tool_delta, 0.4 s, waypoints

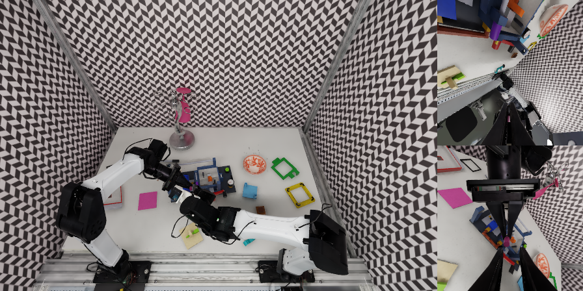R -95 686 340, -36 46 81, 54 -61 58, 28. L -122 708 376, 84 50 -22, 52 -61 60, 3. Camera 880, -1 77 63, 100 1 0

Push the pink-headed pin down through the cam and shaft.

R505493506502501500499 L500500500501500499497
